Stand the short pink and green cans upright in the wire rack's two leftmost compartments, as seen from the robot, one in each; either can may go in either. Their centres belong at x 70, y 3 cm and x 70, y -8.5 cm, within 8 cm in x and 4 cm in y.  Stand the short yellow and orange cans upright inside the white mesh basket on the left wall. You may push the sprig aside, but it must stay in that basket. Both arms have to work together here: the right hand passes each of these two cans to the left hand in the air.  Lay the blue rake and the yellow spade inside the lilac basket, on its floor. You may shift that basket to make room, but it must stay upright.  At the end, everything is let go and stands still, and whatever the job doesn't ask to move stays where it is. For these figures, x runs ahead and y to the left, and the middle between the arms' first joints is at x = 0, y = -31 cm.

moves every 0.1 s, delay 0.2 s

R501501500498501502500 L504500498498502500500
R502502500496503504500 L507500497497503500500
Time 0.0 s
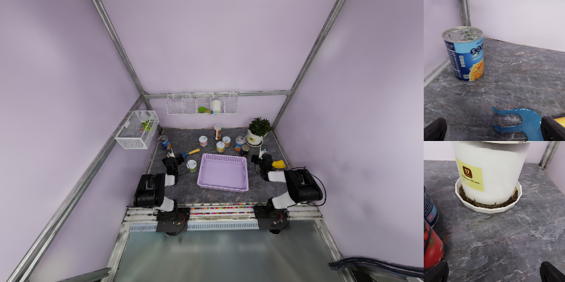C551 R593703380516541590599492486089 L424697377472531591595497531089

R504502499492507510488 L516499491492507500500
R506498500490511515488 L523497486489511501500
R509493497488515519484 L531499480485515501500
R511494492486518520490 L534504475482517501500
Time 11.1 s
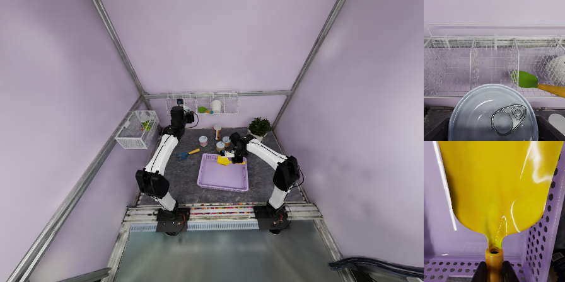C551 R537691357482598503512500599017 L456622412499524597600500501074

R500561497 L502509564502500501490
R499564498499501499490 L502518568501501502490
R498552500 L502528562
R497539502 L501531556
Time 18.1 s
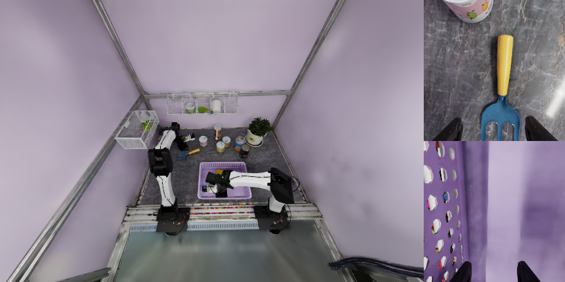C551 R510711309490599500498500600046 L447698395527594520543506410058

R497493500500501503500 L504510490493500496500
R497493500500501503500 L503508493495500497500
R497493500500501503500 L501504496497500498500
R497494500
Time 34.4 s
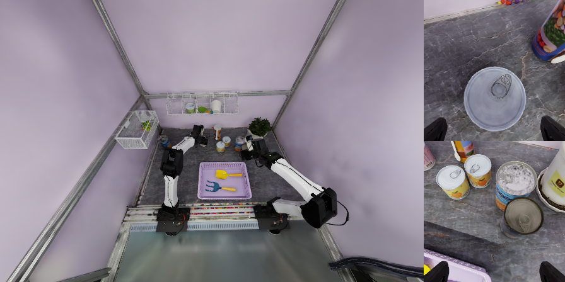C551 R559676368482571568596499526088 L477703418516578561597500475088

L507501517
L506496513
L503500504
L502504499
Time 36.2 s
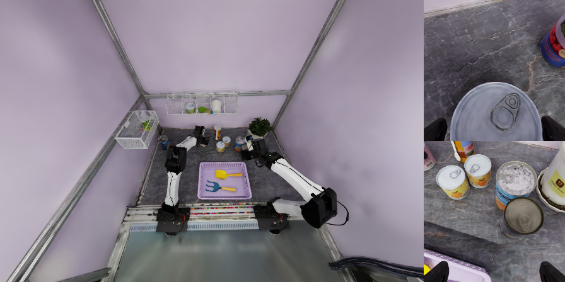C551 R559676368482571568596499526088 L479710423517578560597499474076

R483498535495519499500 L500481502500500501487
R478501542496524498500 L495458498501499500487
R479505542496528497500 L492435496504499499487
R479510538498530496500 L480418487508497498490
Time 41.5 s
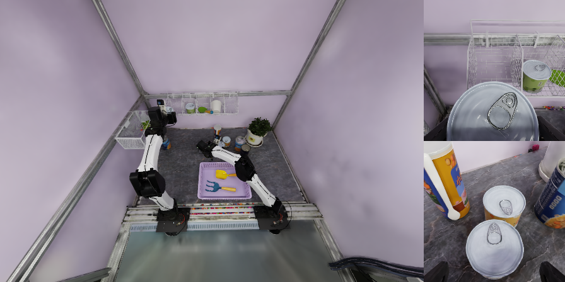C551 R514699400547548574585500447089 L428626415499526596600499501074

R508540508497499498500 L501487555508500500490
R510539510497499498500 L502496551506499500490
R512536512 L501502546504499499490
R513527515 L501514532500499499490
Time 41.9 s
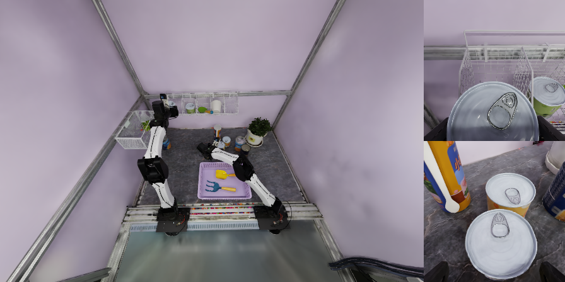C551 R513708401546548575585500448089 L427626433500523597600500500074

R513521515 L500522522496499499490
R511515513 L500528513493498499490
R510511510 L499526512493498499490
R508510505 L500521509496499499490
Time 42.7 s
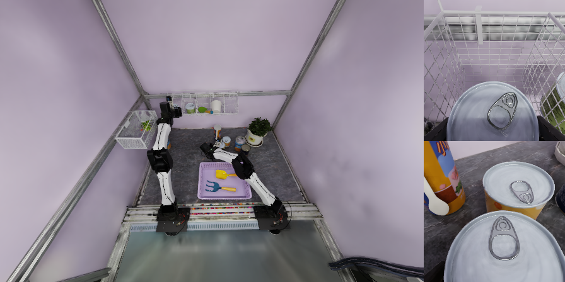C551 R516715407545548575585501448089 L427642448500530595600499500074

R507507500498500498500 L501505499
R507507500 L501505498
R505505500 L500505498497499499490
R502501501 L500505498497499499490
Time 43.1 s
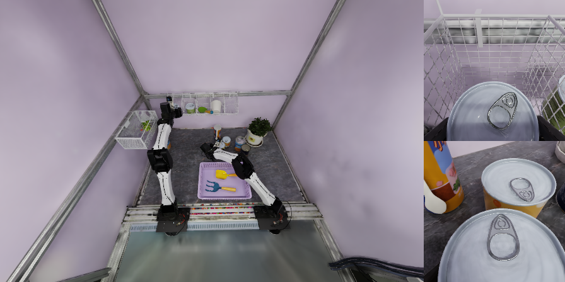C551 R517717407546548574585499448089 L427642449500528596600500500074

L501505498497499499490
L501505498497499499490
L500505498497499499490
L500505498
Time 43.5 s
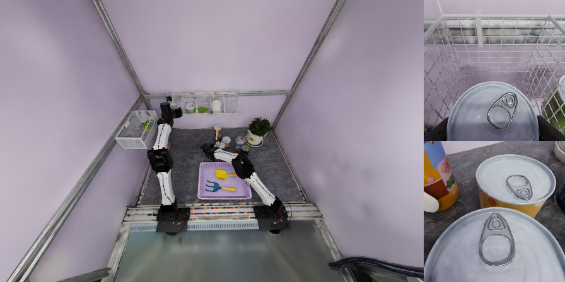C551 R518717407546549574585498448089 L427642449499528596600500501074

L501505498
L501505498
L500505498
L500504499
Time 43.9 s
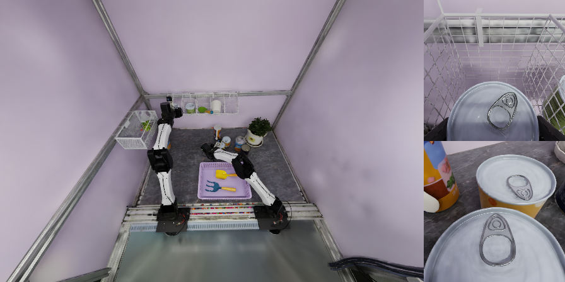C551 R518717407546549574585499448089 L427642448499529596600500501074

L501504499
L501504499
L500504499
L500504500
L500504500
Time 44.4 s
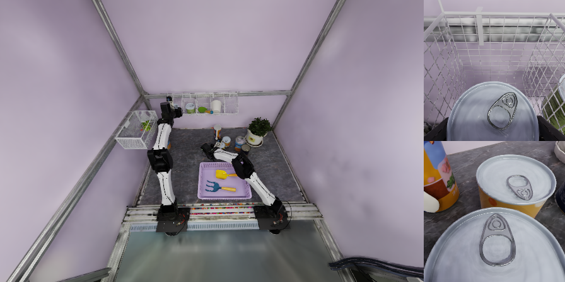C551 R518717407546549574585499448089 L427642448499529596600500502074

L500504500
L500504500
L500504500
L500504500
L500504500
L500503500
L500504500
R500499500500500500472 L500504500499500500514
R500499500500500500472 L500504500499500500506
R500500500500500500484 L500504500
R500500500500500500487 L498504500
R500500500500500500487 L499504500
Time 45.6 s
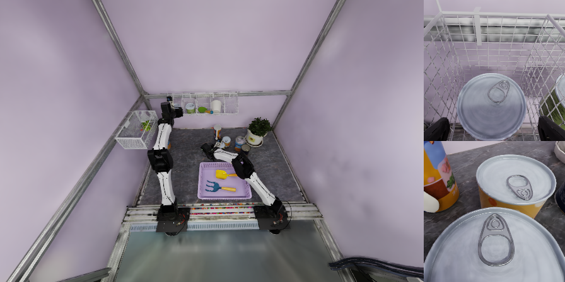C551 R518717407546549574585498448074 L428642448499529596600499502082

R500499500500500500487 L499504500
L500504500
R498490499 L500500498500501501500
R497481498 L500497497501501501500
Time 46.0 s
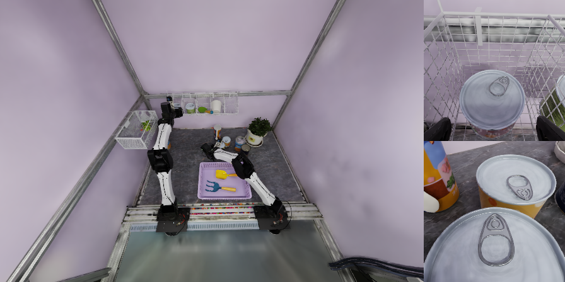C551 R518717407546549574585498448074 L428642448499529596600499502080

R495460494494495500490 L501488488502501500500
R495441491489491501490 L501478481504500500500
R493440488481481503490 L502473463502501500500
R491442486474472506490 L502467451501501501500
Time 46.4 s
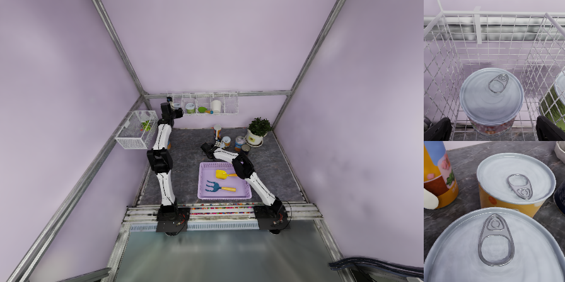C551 R518717406546552572586494450074 L428643446499530596600499502080

R488449483474464508490 L521475446497511505500
R489463480473458508490 L539483448494521509500
R487474475476453508490 L558494453493532512510
R480475472480449510490 L571503455493540514510
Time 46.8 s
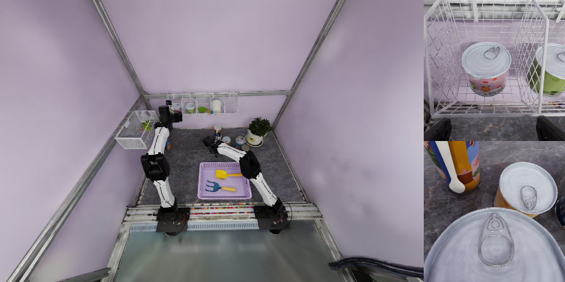C551 R516704400522575563597488480074 L432643429504541591600500496080

R474466468487446514490 L578506452494545513506
R469454468493444519490 L577504447496548512500
R469443467500443523490 L571497440499548509500
R469437466505443525490 L568492435502548506500
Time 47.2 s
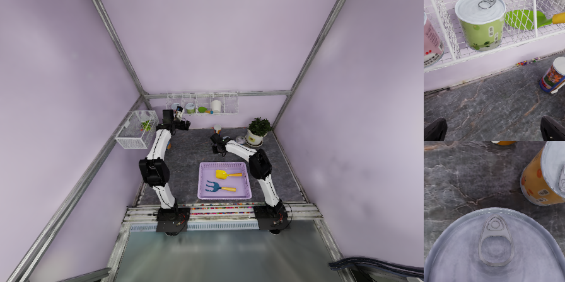C551 R515705391496589545597493521074 L451652416529556577593504462088

R472434463510444527490 L565487430504548501500
R473432460514444529490 L562484427505548498500
R476431455518445531490 L557480423506548494500
R479428452521446533490 L554477420507547490500
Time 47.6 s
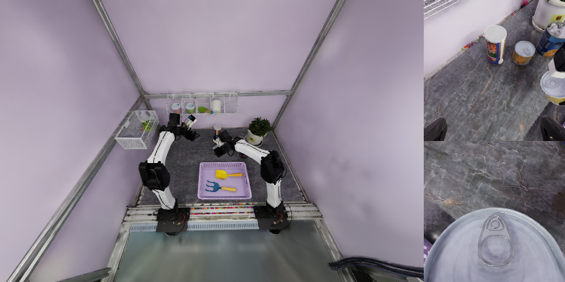C551 R512695380461587529575512565074 L471657396556565551567500426088

R483426451525448534490 L549472418507545486500
R487424450527451535490 L545468418508542483500
R489433458525460532490 L534466435509534483500
R491442465521468528490 L524468450509526484500
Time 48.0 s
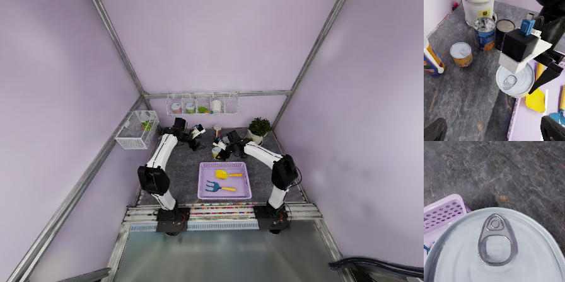C551 R510684367432572512535517592074 L486657372577561519530492405088

R491455477516478521490 L514472472509516488500
R493465485511485516490 L508477485509510491500
R495470490509490513490 L506479494509506493500
R496472492507493511490 L505480497509505493500
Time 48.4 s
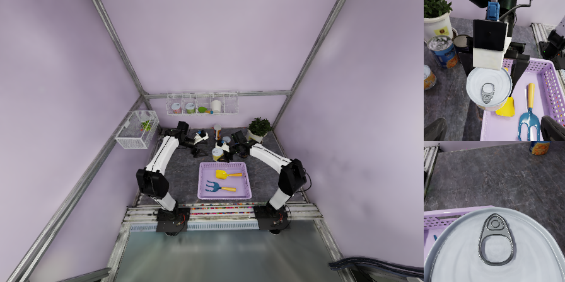C551 R509675359419558502507507599074 L493653358585553501507490401088

R497473493506494510490 L505481498509504494500
R496472493506495510490 L505481499509504494500
R497475493505495509490 L504483500509503495500
R497481494503496507490 L503486501507502496500
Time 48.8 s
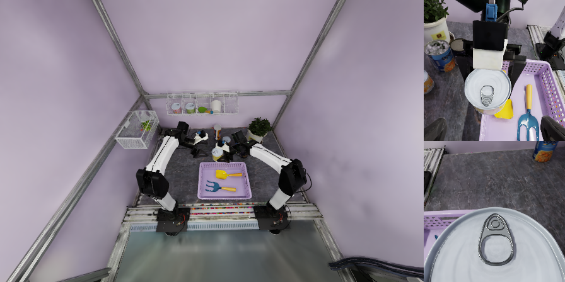C551 R508672358416554500503504600074 L494652357586550499504492400088

R498491497501498504490 L502490502505501498500
L501494503503500499500
R500503500 L500497503
R500504500 L500500502
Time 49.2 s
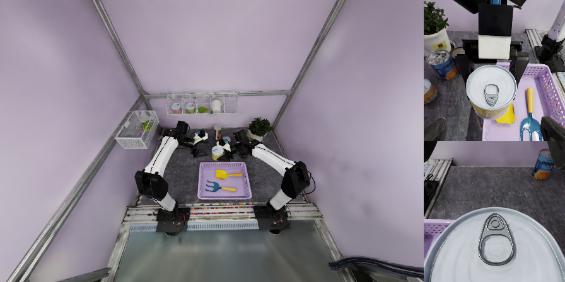C551 R507667357413548499499500600074 L494649356588547500502496400088

R501503501
R500502501
R500502501
R500502501
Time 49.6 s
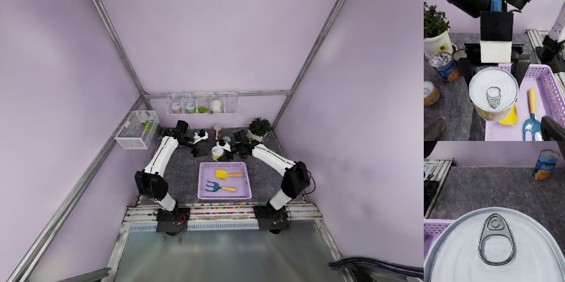C551 R507667357412548499499500600074 L494648357588547501502498400088

R500502501
R500502501
R500502501
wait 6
L503503501
L507506501
L517512501
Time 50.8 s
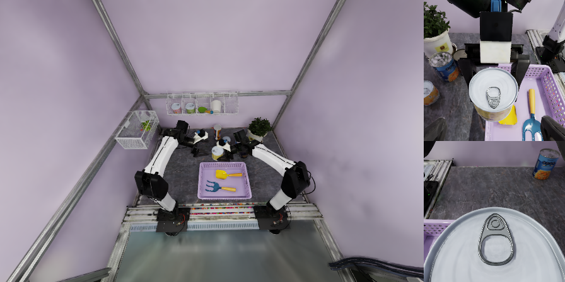C551 R507667357413549499500501600074 L494648357588547501502498400088

L524520501
L529523502
L530522505
L525517508502497501500
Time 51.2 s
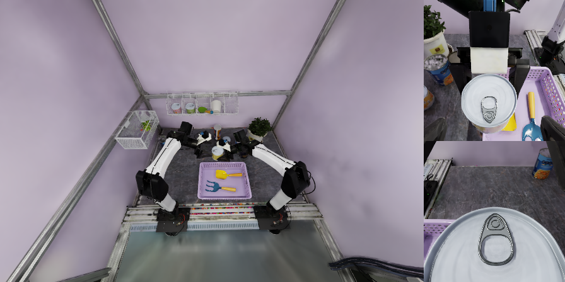C551 R507667357413549500500501600074 L502652355588547498499496400088

L521514509502496501500
L514510508502497501500
L509509507501497501500
L504508507
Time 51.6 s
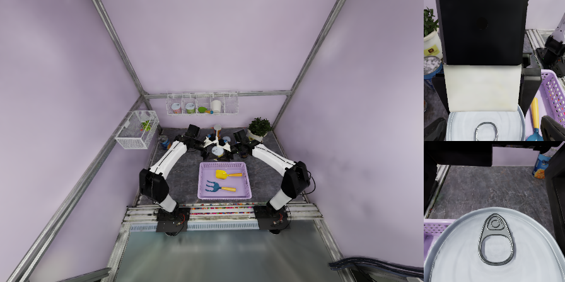C551 R508667357413549500500501600074 L510656355588547498500497400088

L501509505
L500509503
L500509503
L500509502
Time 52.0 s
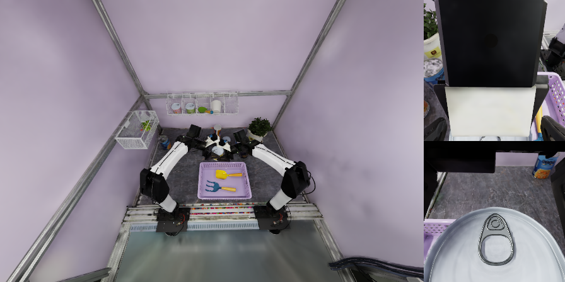C551 R508667357413549500500501600074 L511656356588547500501498400088

L500509502
L499508502
L500505502
L500502501
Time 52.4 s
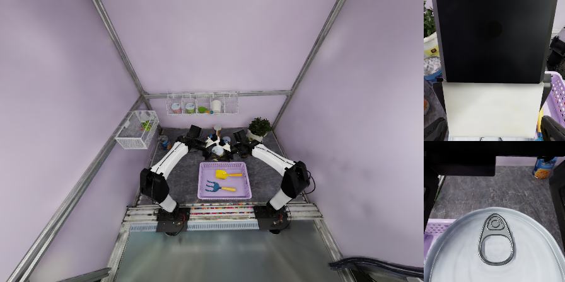C551 R508667357413549500500501600074 L510657357588548501502497400088

L500502501
L500502500
hold
hold
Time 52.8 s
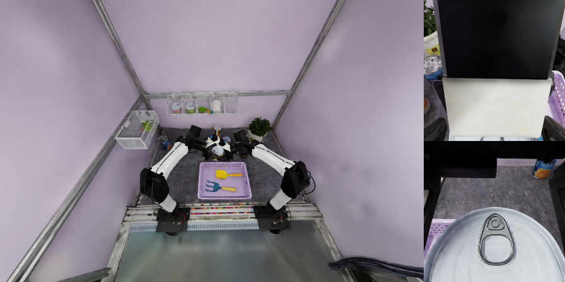C551 R508667357413549500500501600074 L510658357588548501502498400088

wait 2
L500501500500500500472
L500501500500500500472
L500501500500500500485
L500500500500500500487
L500500500500500500487
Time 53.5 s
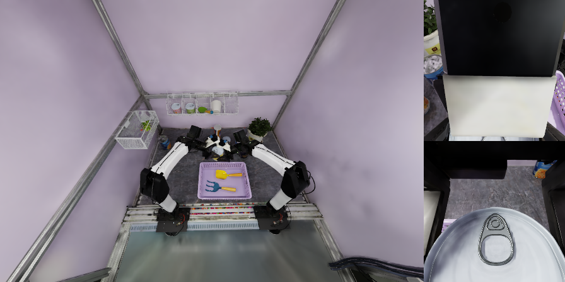C551 R507667357413549499500501600074 L510658357588548501503498400074

L500500500500500500487
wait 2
R500499500500500500516
R500499500500500500516
R500499500500500500512
R501502499 L501496500
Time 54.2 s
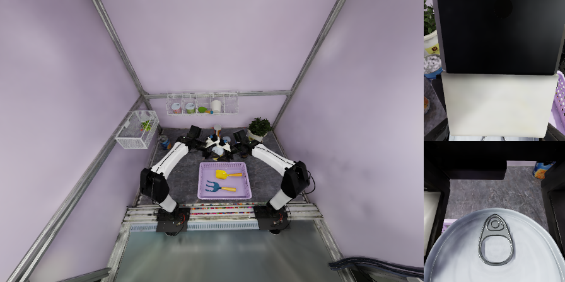C551 R507667357413549500500500600082 L510658357587549501503498400074

R502503498 L501495500
R501504498 L501495500
R509504498 L495492500
R516504499 L488489501
R534510505497503495500 L471479502501499499490
R548516509495506492500 L455467504502498499490
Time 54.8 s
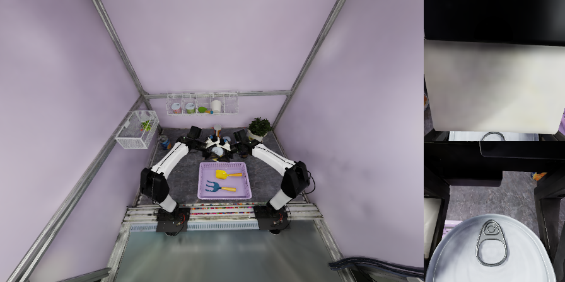C551 R508667358412548500500500600088 L510660357587550501503496400074

R542531526491517484500 L441456509502488500490
R527543537488526476500 L434450511502480501490
R512552549487536472500 L431449508501471503490
R508559558487543470500 L428444506502465504490
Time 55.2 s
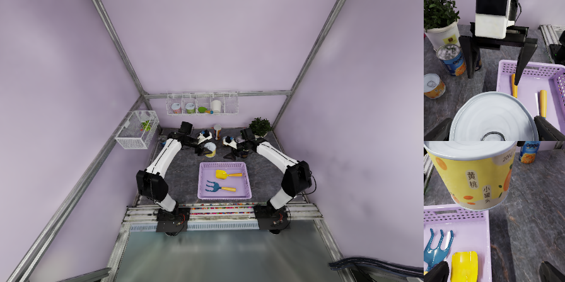C551 R520672366418557510515505599088 L493651363585552513516497401074

R512558561490550472500 L426442505503460504490
R515549564495554474500 L424444507502457503490
R518538565502557478500 L424447511502456502490
R519531565507559481500 L424449515502455501490
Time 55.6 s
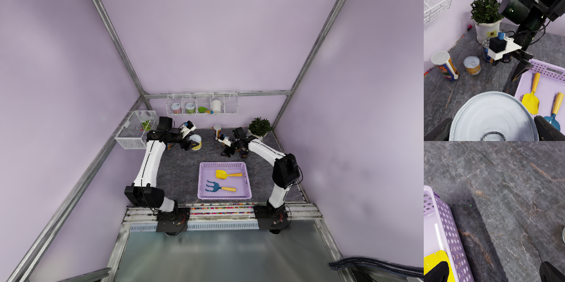C551 R520689382446579528554507584088 L470634367572553545551502414074

R520525560513559485500 L424450518503455499490
R521520556517559488500 L424449520504454497490
R521512549523559492500 L422450524506455495490
R520505546528558494500 L419453528507456494490
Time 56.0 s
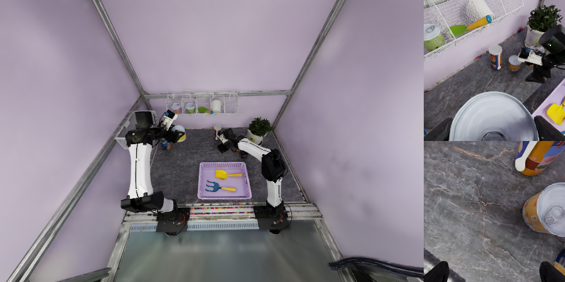C551 R522698396476584549585494552088 L451621371549552570580505440074

R519498538533556497500 L414458525508457493490
R518492532537554499500 L411459521510458494490
R517488522540550501500 L407466513511461496490
R515484515543547502500 L405469508512463498490
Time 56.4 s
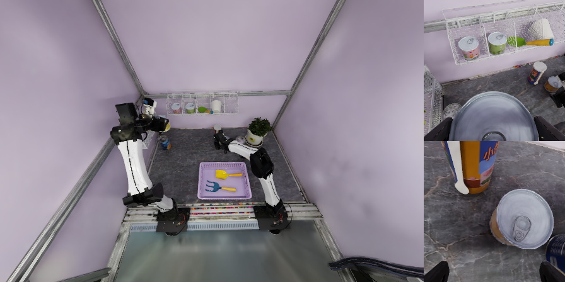C551 R523703408511571569598483502088 L427608379519547586597501478074

R514483508538537502500 L405478501511468500490
R513483503532529501500 L408482497510472503490
R514485501522520500500 L428483495509479504490
R512487501515514499500 L446481495508485506490
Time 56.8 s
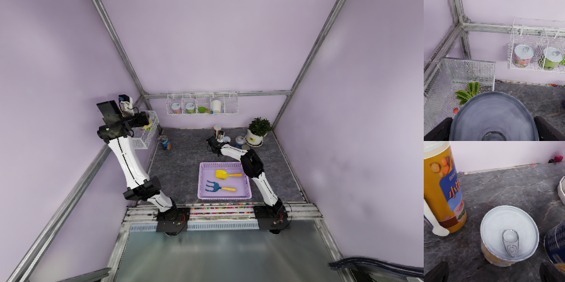C551 R523703412538548579592491461088 L399606381490544589599496513074

R509491500510509497500 L470477497508491506490
R507495499506507496500 L483474497508494507490
R506498498505505496500 L490475498508496507490
R506500498504505496500 L490477498507496507490
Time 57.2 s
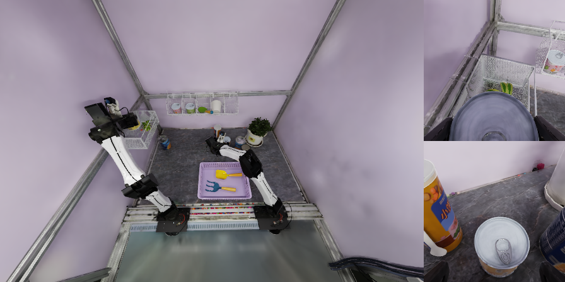C551 R525699413545539580587500451088 L385607379479544588597495526074

R506502497502504495500 L490479498507496506490
R504503497501503496500 L490479498507496506490
R502502497500501497500 L491481498506496506490
R501499498 L494484498505497505490
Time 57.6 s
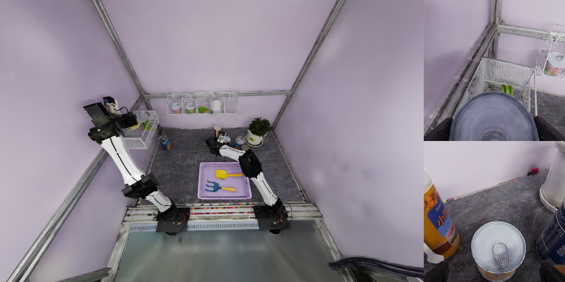C551 R526699413549535580585500448088 L384606379478542588596496526074

R501498499 L497489498504498503490
L499494498
L501497497
L502500497
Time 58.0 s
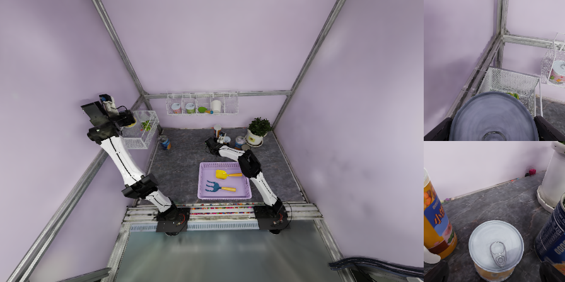C551 R526699413550534580585499447088 L381602380473536589596499529074

L503501497
L503502498
L502503499
L501504500
